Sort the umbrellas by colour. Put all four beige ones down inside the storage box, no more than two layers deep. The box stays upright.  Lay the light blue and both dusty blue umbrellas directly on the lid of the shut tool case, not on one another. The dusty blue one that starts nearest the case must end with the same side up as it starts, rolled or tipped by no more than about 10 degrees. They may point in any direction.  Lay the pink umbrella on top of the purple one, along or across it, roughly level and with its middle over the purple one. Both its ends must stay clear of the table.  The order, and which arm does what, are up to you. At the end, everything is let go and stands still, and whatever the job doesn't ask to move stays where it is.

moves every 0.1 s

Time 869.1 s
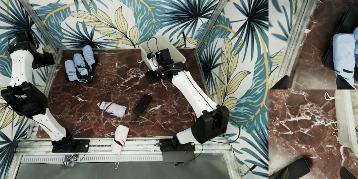C562 R529674363472586542583500556076 L370672380482591538593504536071

R465498455494455495500
R464494454496455497500
R464493452498455499500
R464492449500455500500
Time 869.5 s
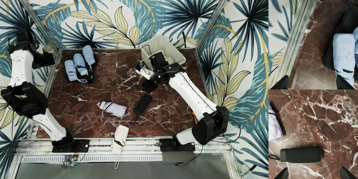C562 R519675349463590522552501585076 L370672380482591538593504536071

R463491448501455501500
R463492447501455502500
R465496446500455502500
R466498446499456501500
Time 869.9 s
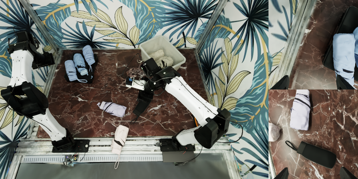C562 R508673333458591505510499599076 L370672380482591538593504536071

R466500447499456501500
R467502448499457501500
R469507453499457502500
R469512457498458501500
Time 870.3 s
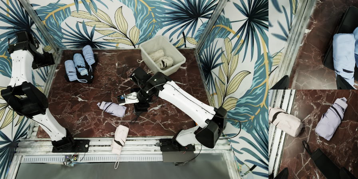C562 R499675317461591488467499595076 L370672380482591538593504536071

R471519460498458500500
R472523461497457500500
R475527464497457501500
R477531466497457501500
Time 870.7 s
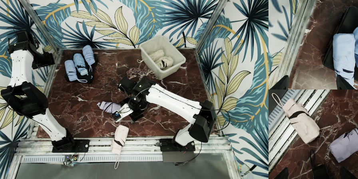C562 R492683305473592473431501573076 L370672380482591538593504536071

R479535470497458501500
R481538472497459501500
R483538478497464502500
R486536481497468502500
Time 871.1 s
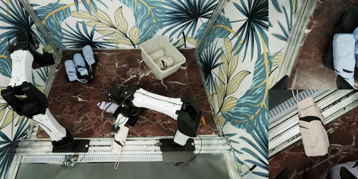C562 R486693297486593465409502542076 L370672380482591538593504536071

R490530484497474502500
R493527486496479501500
R495519489496486500500
R497513492496492499500
